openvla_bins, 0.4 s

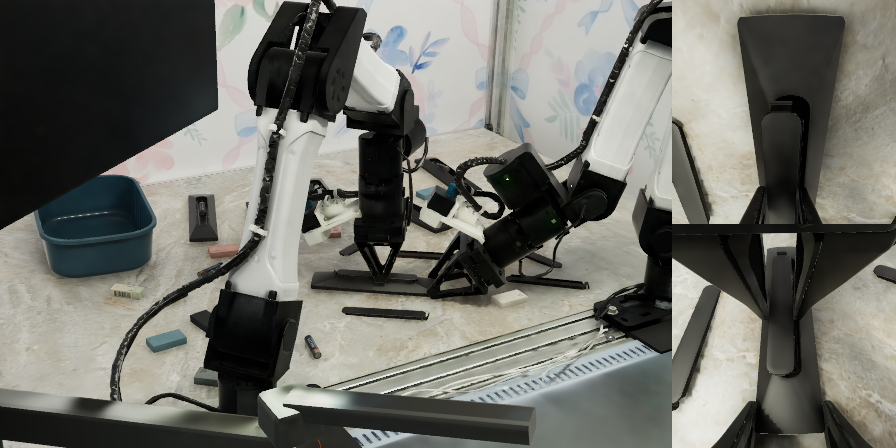R 141 81 1376, -79 52 33, 12 -40 91, 44. L 63 63 1373, 3 92 39, 13 -39 91, 17. Camera 639, 1 -92 -40

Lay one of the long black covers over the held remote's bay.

128 128 128 128 128 128 93 128 128 128 128 128 128 28
